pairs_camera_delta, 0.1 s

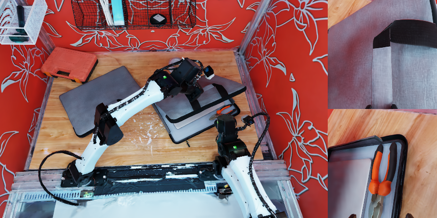R 293 56 902, 32 -39 87, 51 84 18, 44. L 159 -83 854, 64 4 77, 45 79 -42, 18. Camera 916, 1 -48 -88

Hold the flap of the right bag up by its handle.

R: position x=-7 y=+22 z=+6 rotation rx=-9.0 ry=-2.5 rz=-11.8 grip=-14 | L: position x=+11 y=+34 z=+26 rotation rx=+2.2 ry=+1.7 rz=-1.0 grip=-18
